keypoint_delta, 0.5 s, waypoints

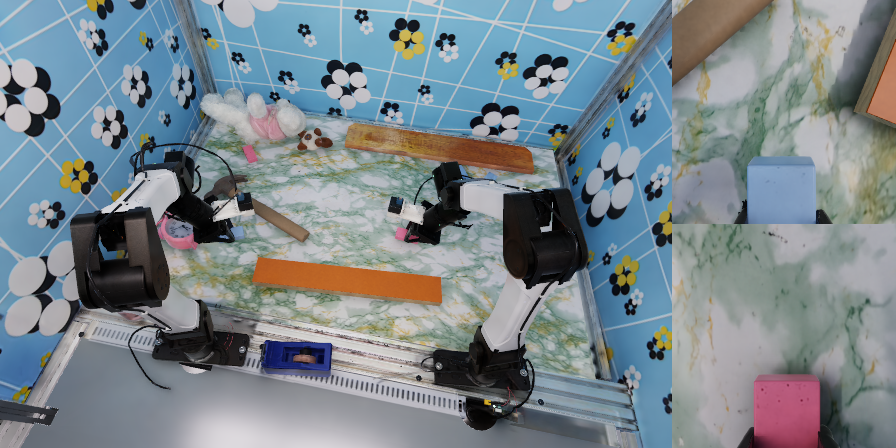R 214 826 504, -41 90 11, 28 1 96, 29. L -241 763 463, 40 91 9, 27 -2 -96, 28. Camera 851, 2 84 54, 100 -2 0

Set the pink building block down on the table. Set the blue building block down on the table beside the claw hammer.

R499508502497501485511500525 L485551511499500525499498501
